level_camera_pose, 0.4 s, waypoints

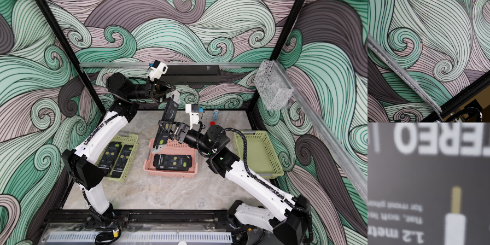R -72 429 361, -89 -24 38, 6 78 62, 93. L -33 348 444, 97 -16 -20, -25 -80 -54, 58. Camera 883, 0 76 65, 100 1 0
R482607340411476538506578562093 L492587361597484480475420446058

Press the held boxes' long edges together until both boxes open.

R482606340411475538505578563094 L492587361597484480475419446051
